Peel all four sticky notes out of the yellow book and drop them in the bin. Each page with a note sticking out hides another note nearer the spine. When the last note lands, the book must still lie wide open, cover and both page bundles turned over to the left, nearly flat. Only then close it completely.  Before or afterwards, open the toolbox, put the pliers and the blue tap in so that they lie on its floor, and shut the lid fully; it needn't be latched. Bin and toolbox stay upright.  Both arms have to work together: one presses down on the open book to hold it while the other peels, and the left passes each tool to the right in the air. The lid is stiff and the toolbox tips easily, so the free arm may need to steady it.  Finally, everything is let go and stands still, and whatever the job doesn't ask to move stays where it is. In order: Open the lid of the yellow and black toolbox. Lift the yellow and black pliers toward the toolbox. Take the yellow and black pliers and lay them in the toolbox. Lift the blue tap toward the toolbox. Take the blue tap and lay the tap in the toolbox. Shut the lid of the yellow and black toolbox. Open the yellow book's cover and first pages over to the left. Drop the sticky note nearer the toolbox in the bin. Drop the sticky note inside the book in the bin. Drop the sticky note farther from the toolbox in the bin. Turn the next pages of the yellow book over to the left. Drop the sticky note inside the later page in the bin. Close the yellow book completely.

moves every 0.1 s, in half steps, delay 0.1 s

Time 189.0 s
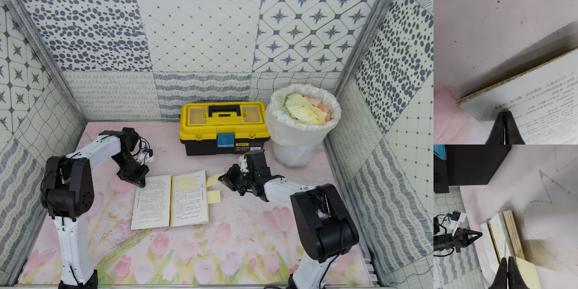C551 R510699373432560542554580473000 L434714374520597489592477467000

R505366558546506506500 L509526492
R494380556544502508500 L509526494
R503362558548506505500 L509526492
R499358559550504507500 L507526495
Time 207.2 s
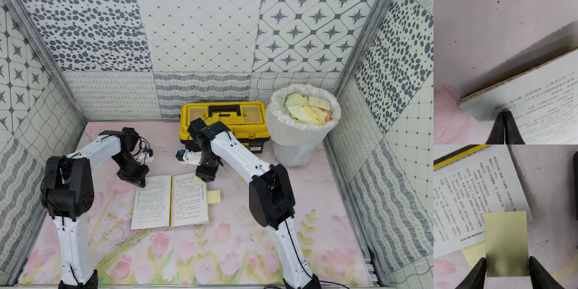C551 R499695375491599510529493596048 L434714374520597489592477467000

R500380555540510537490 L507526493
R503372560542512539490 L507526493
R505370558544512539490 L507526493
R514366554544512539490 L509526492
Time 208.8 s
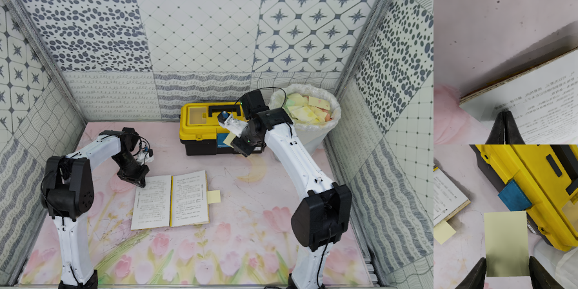C551 R528663387481587545561475575048 L434714374520597489592477467000

R519364549548510528490 L509526492
R502372542546504526490 L507526493
R506370544545506524490 L507526493
R524360552549510525490 L507526493
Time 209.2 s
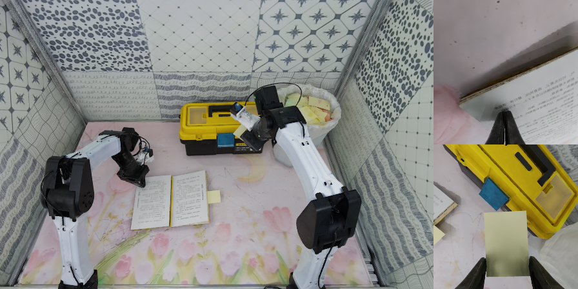C551 R535659390482584551569473568048 L434714374520597489592477467000

R519362549549508525490 L507526493
R532352553553512525490 L509526492
R508360543549506521490 L507526493
R499364539549502521490 L507526493
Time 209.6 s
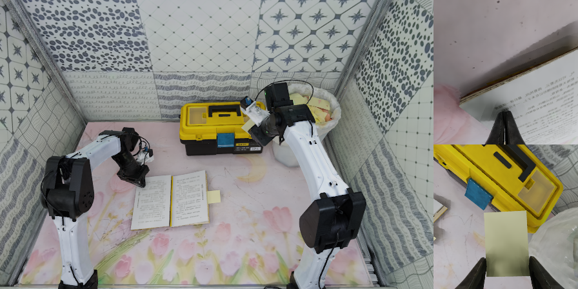C551 R542656393484582556575473561048 L434714374520597489592477467000

R516362544549506521490 L507526493
R540362550549512521490 L507526493
R533366547548510519490 L507526493
R538362550550512519490 L509526492
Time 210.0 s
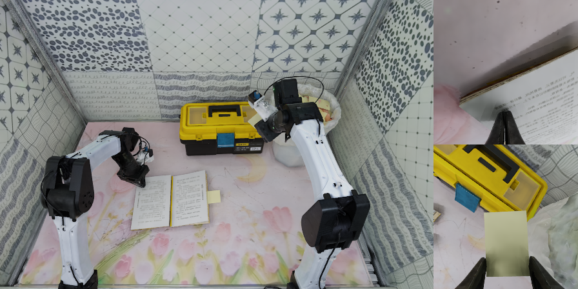C551 R549651395486579560580473554048 L434714374520597489592477467000

R518374543546506518490 L507526493
R532374549546508518490 L507526493
R551378556546512518490 L507526493
R566386561544514518490 L507526493
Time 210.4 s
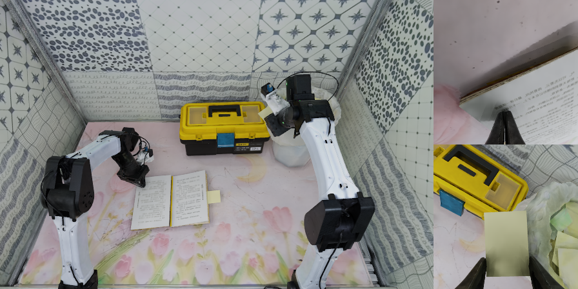C551 R556647398489575565585473545048 L434714374520597489592477467000

R547400556541510515490 L507526493
R544412559537508513490 L509526492
R548416558535506514490 L507526493
R560414562537508513490 L507526493
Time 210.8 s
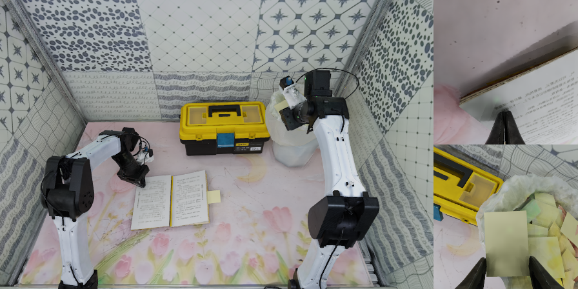C551 R568644402494573568590475535048 L434714374520597489592477467000

R552418551535508512490 L507526493
R552424547532506510490 L507526493
R550424550530504511490 L507526493
R561426554531506513490 L507526493
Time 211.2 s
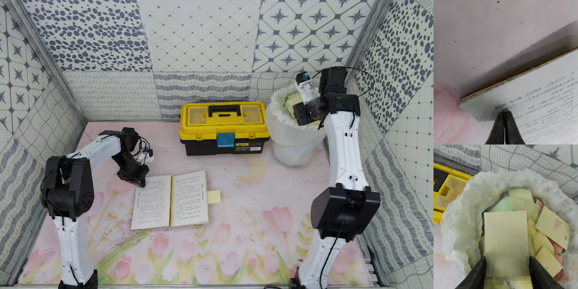C551 R579644406497572569594479526048 L434714374520597489592477467000

R554430547530504509490 L507526493
R525432534530500507518 L507526493
R495426527529494503518 L509526492
R483418528533490502513 L507526493
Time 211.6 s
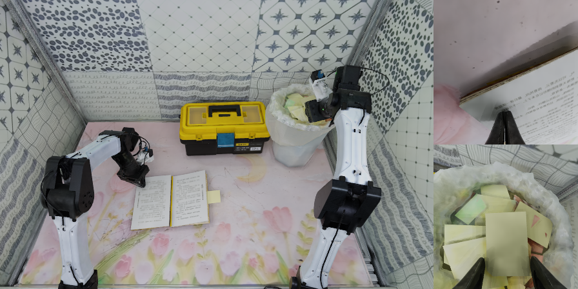C551 R589646408500573569596482520058 L434714374520597489592477467000

R483418530533490502500 L507526493
R484418532533490502500 L507526493
R485420531533492500500 L509526492
R471420506528494507500 L507526493
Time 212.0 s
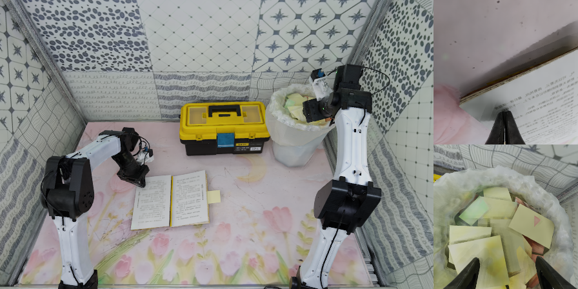C551 R588643409498571570596483520065 L434714374520597489592477467000

R455434478517498515500 L507526493
R442438452508500521500 L507526493
R435436433504502524494 L507526493
R432442421501502526494 L507526493
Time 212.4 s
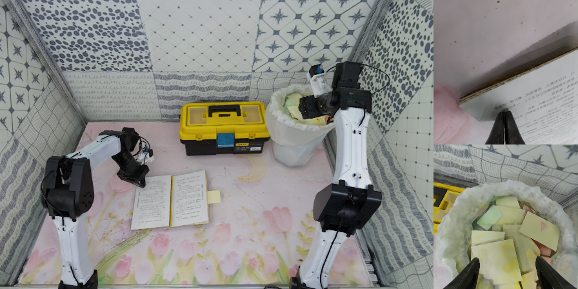C551 R582639407492569572597490521064 L434714374520597489592477467000

R434458419495504527500 L507526493
R434478421491504528495 L507526493
R435492425489504528500 L507526493
R433502427487504531500 L507526493
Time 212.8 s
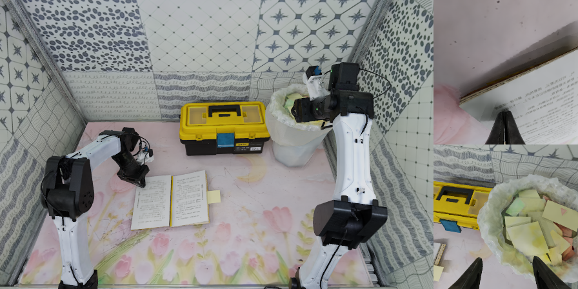C551 R572635395483571569598504520057 L434714374520597489592477467000

R434506431487504531500 L507526493
R435510435489502530500 L507526493
R438512438489502528500 L507526493
R439520444489502528493 L507526493
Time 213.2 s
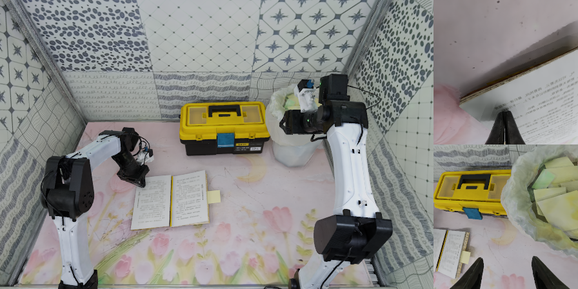C551 R562640384473575560596520518055 L434714374520597489592477467000

R438522453489502528493 L507526493
R439528454491500530500 L507526493
R440528464493500530500 L509526492
R441530468495500529500 L507526493
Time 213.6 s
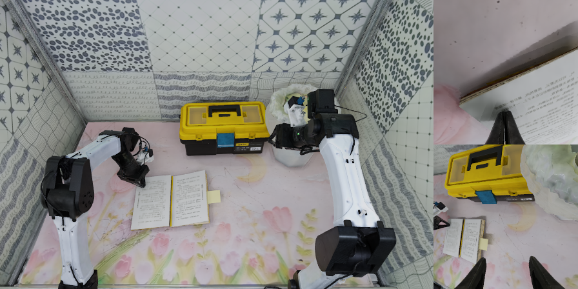C551 R552649375463578550592536513049 L434714374520597489592477467000

R440530475495500529500 L507526493
R441534478495498527492 L507526493
R443536480495498529492 L507526493
R444538484497496529500 L507526493
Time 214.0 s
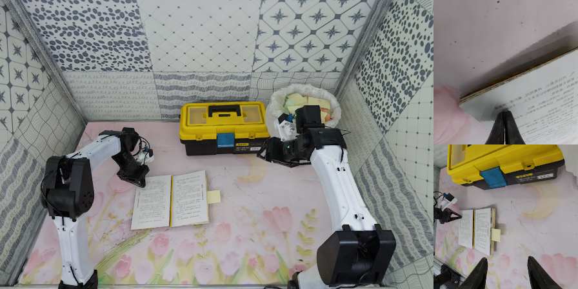C551 R543660368452578540587549507044 L434714374520597489592477467000

R444540484497496529500 L507526493
R443540488497494529500 L509526492
R443540490497494529500 L507526493
R444542494498494531494 L507526493
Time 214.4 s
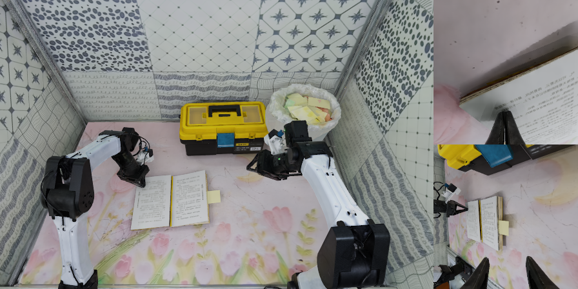C551 R535671363442576530580560502042 L434714374520597489592477467000

R444546496498494531494 L507526495
R445554500496492531500 L507526493
R443560502494492532500 L507526493
R444564504494490532500 L507526493
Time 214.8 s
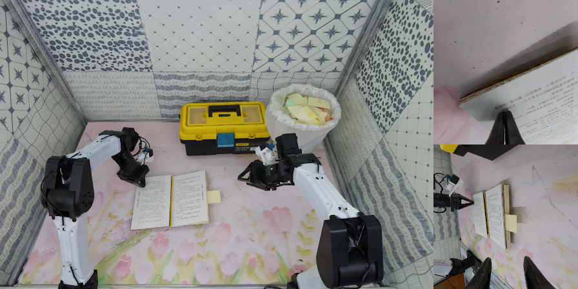C551 R528682360432569523571571498036 L434714374520597489592477467000

R448556504495490529500 L507526493
R459534508500492524500 L507526493
R465524509504494522493 L509526492
R469520508504494522493 L507526493
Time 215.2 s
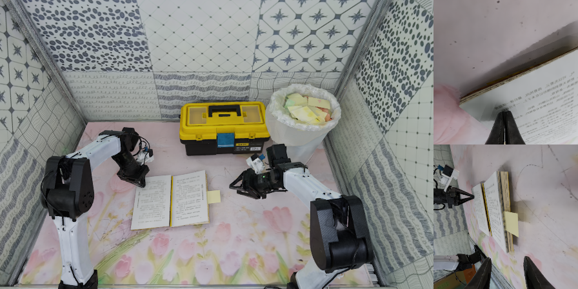C551 R521692359423563514562578493035 L434714374520597489592477467000

R471524506502494520500 L507526493
R474524503501494516500 L507526493
R478518502503494514500 L507526493
R480512502505494513500 L507526493
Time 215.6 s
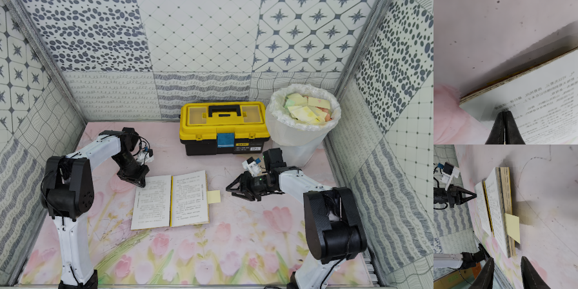C551 R518697359419557511557582492030 L434714374520597489592477467000

R484510501504496511500 L507526493
R486514499504496511500 L507526493
R486514499504496509500 L507526493
R486514501502496510500 L507526493
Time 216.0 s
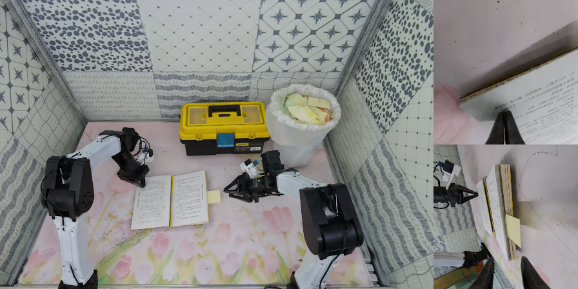C551 R516699359417554510554584491030 L434714374520597489592477467000

R488508500503496507500 L507526493
R492502500505496507500 L507526493
R494498499507496505500 L507526493
R496500499505496505500 L507526493
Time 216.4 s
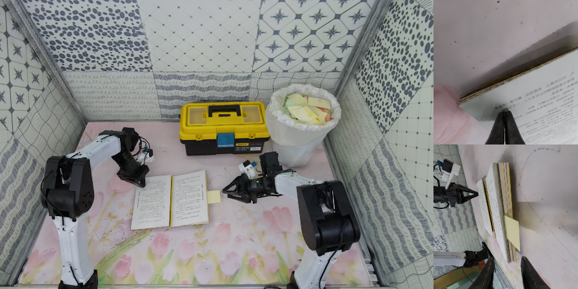C551 R515701359415553509552585491030 L434714374520597489592477467000

R496500499505498503500 L507526493
R496500499505498503500 L507526493
R498500498505498503500 L507526493
L507526493
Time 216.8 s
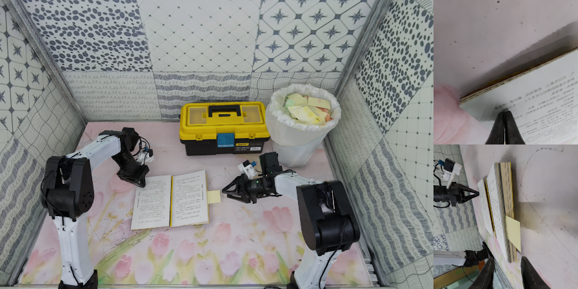C551 R514701359415552509551586492030 L434714374520597489592477467000

L507526493
L507526493
L507526493
L507526493
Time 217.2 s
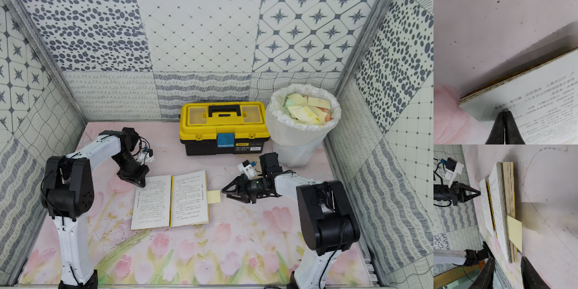C551 R514701359414550509550586493030 L434714374520597489592477467000

L507526493
R494514501502500510500 L507526493
R489528504502500522500 L507526493
R485540507502500532500 L507526493
R482536514503502538500 L507526493
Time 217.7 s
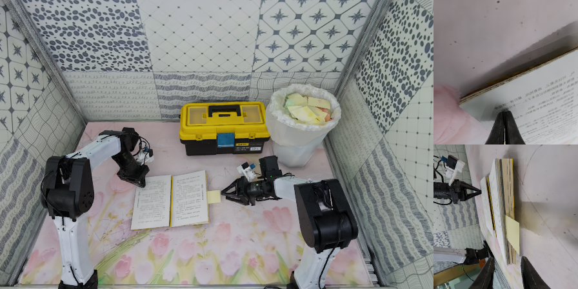C551 R513704358412546508546589493030 L434714374520597489592477467000

R485512519508502531500 L507526493
R480492526513502524500 L507526493
R479482528514502518500 L507526493
R476486523511502514500 L507526493
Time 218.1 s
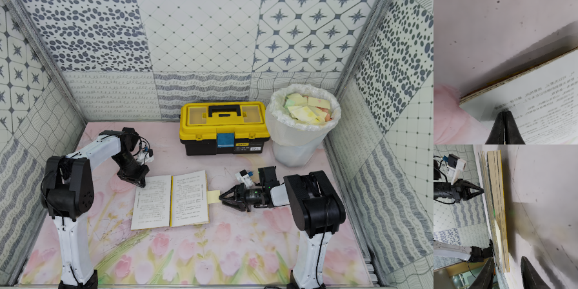C551 R511710358406534508533594493030 L434714374520597489592477467000

R480496512504502509500 L507526493
R481498508501500506500 L507526493
R481498510 L509526492
R481500510 L507526493
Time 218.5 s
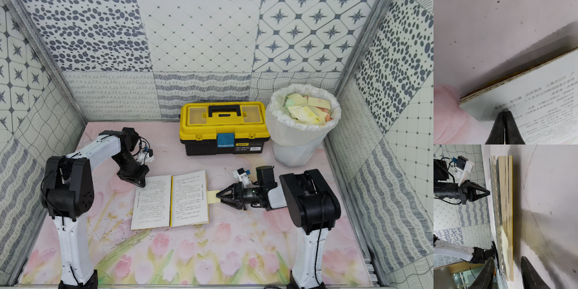C551 R508710359405529509529596496030 L434714374520597489592477467000

R479502510 L507526493
R486502513500504502470 L509526492
R492500514500504500470 L507526493
R499500514502506500487 L507526493
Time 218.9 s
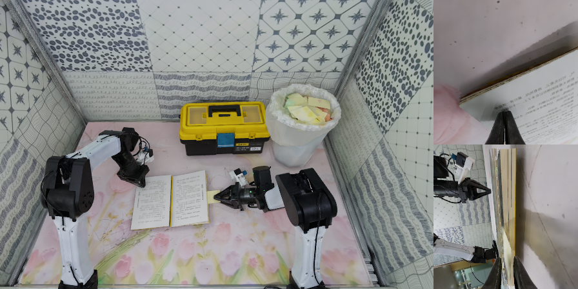C551 R505709359404527508527596497006 L434714374520597489592477467000

R503508514497508494500 L507526493
R503508514497508494500 L507526493
R502508512497508494500 L507526493
R502508512497508494500 L507526493
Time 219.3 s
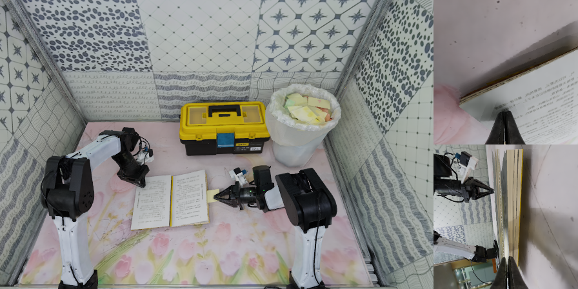C551 R505709359404526507526596497000 L434714374520597489592477467000

R502508512499506496500 L507526493
R502508510499506496500 L507526493
R502508510 L507526493
R501508506 L507526493
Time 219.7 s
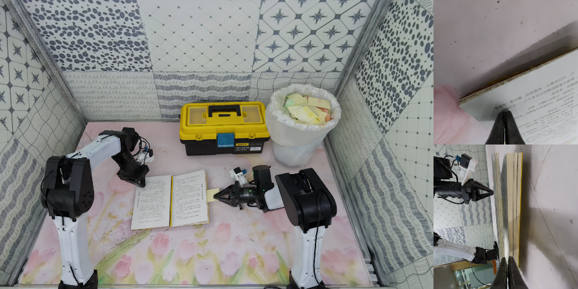C551 R505709360404527509527596497000 L434714374520597489592477467000

R503508504 L507526493
R502508502 L507526493
R502508502 L507526493
R502508500 L507526493
R502506500 L507526493
R502506500 L507526493
R502506500 L507526493
R502506500 L507526493
R502506498 L507526493
R502506498 L507526493
R502486498499500482500 L507526493
R504466497500500467500 L507526493
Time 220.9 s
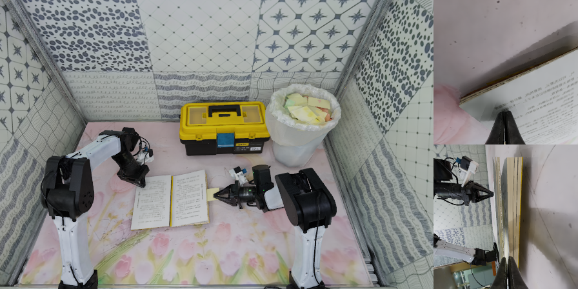C551 R504709361404527510527596497000 L434714374520597489592477467000

R535456500500502467500 L507526493
R565454498504504477500 L507526493
R560462493502500491500 L507526493
R554446486507504495500 L507526493
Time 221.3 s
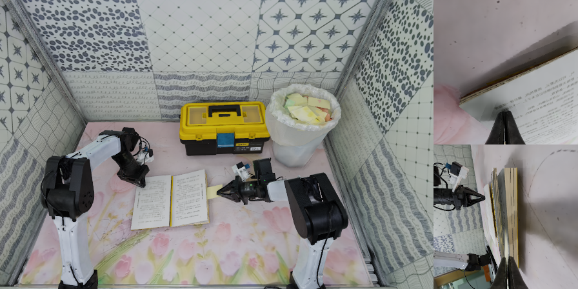C551 R510706362411543513543590494000 L434714374520597489592477467000

R545424481513508495500 L507526493
R544386486526510497500 L507526493
R526392485527504505500 L507526493
R525398493527504503500 L507526493
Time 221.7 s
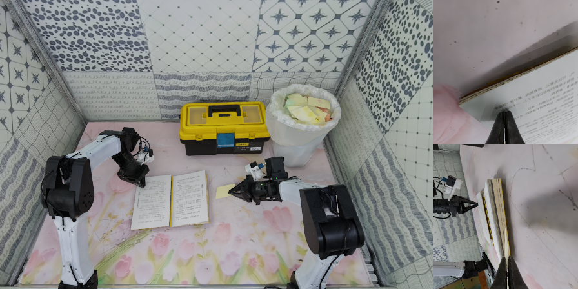C551 R520701361417552522551585489000 L434714374520597489592477467000

R527404493523506502500 L507526493
R535392493526508499500 L507526493
R524394496527504503500 L507526493
R520390500531502500500 L507526493
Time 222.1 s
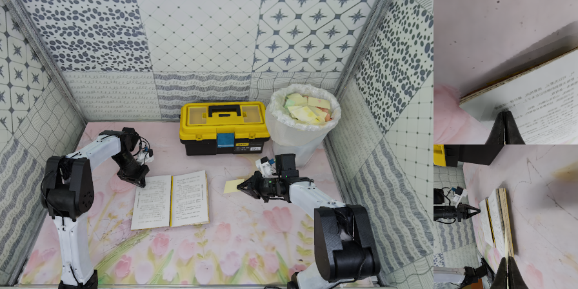C551 R527692361424556531555582488000 L434714374520597489592477467000

R521386506530502498500 L507526493
R529370513534504498500 L507526493
R519376513535502500500 L507526493
R516378511535500500500 L507526493
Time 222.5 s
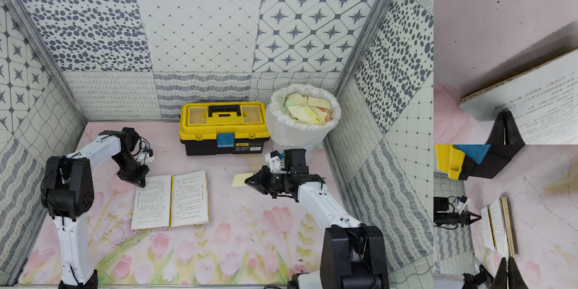C551 R533683362430560540560579488000 L434714374520597489592477467000

R518382509532500498500 L507526493
R525370514536500495500 L507526493
R516378511536498497500 L507526493
R514376512538496495500 L507526493
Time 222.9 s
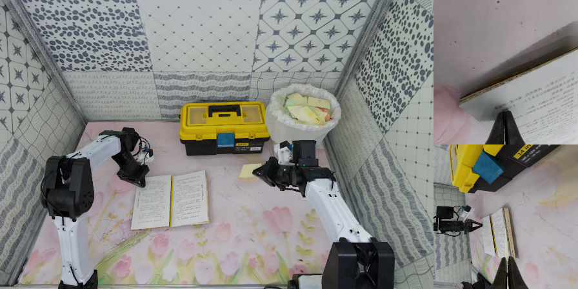C551 R538673365438562548565575488000 L434714374520597489592477467000

R517378513535496493500 L507526493
R524368520537498491500 L507526493
R515382515536496495500 L507526493
R515388515535494493500 L507526493
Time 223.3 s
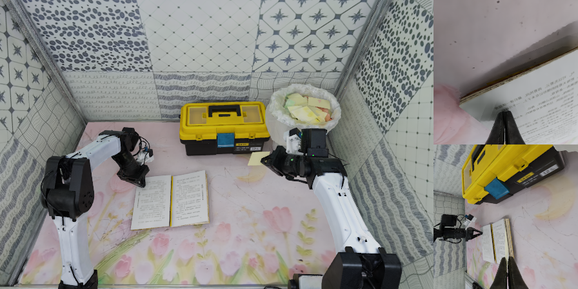C551 R544661369445562556570570491000 L434714374520597489592477467000

R518394519533494490500 L507526493
R524378528536494487500 L507526493
R515392526535492491500 L507526495
R517402525532492488500 L507526493
